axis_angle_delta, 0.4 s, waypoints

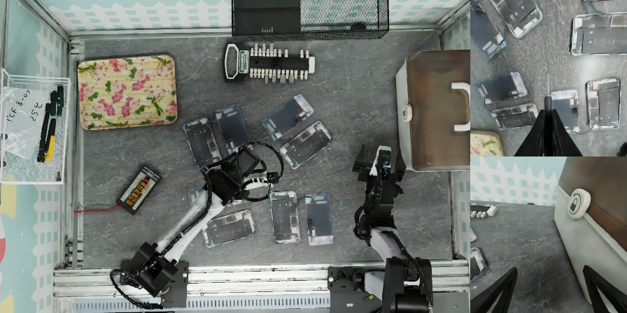R 376 -335 83, 91 -18 -37, -13 -98 17, 93. L 283 64 107, 11 -19 -98, -99 -11 -9, 11. Camera 218 79 1457, 9 0 -100, 3 -100 0

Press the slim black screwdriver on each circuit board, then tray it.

right position: 0.0 0.0 0.0
left position: 12.8 11.1 1.2; rotation: -0.61 -0.36 0.71 32.7; gripper: 0.0
